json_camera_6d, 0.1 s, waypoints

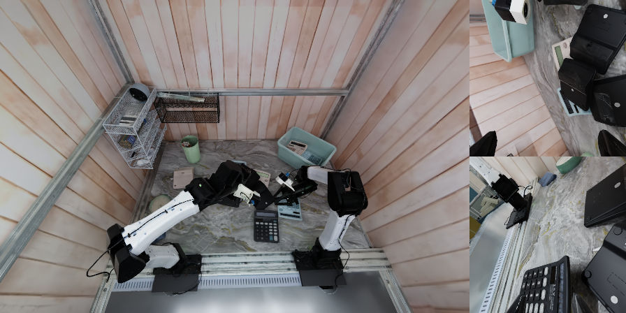R 195 209 829, -91 41 6, -6 -26 96, 37. L 34 99 719, 50 -5 87, -44 84 30, 86. Camera 893, 0 -63 -78
{"right": {"position": [0.195, 0.209, 0.829], "rotation": [-0.408, -0.874, -0.264, -0.057, -0.264, 0.963], "gripper": 0.037}, "left": {"position": [0.034, 0.099, 0.719], "rotation": [0.747, 0.533, -0.397, -0.440, 0.845, 0.304], "gripper": 0.086}}

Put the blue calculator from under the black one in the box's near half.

{"right": {"position": [0.212, 0.197, 0.819], "rotation": [-0.782, -0.579, -0.230, 0.002, -0.371, 0.928], "gripper": 0.042}, "left": {"position": [0.032, 0.094, 0.709], "rotation": [0.725, 0.550, -0.414, -0.449, 0.834, 0.322], "gripper": 0.087}}
